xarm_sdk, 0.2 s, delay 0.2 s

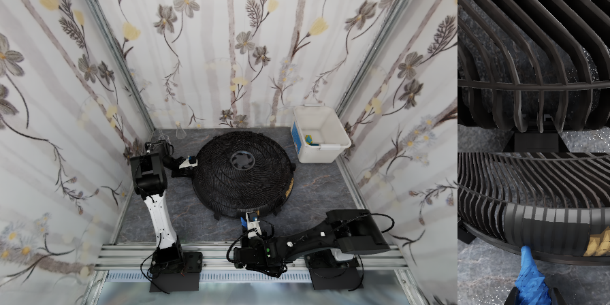R 115 20 56, 77 23 -60, 19 -97 -13, 27. L 415 301 23, 2 -57 -82, -100 -4 0, 27. Camera -127 88 870, 62 0 -78, -3 -100 -2
right.set_servo_cartesian([114.6, 19.9, 56.1, -167.4, -52.4, 1.2])
right.set_gripper_position(240)
left.set_servo_cartesian([414.8, 301.5, 23.3, 179.9, -34.5, -87.6])
left.set_gripper_position(242)

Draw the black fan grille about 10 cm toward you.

right.set_servo_cartesian([123.0, 33.2, 58.2, -167.5, -53.9, -1.2])
right.set_gripper_position(0)
left.set_servo_cartesian([412.8, 300.6, 20.3, 179.3, -34.3, -87.3])
left.set_gripper_position(0)
